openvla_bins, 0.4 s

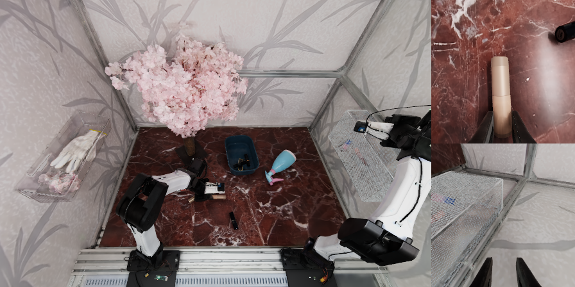R 581 -67 633, 31 -40 86, 2 -91 -42, 29. L -22 256 907, 51 54 67, -6 80 -60, 19. Camera 889, 1 -63 -78

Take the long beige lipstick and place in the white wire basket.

43 174 134 133 94 102 79 171 73 81 141 141 114 0
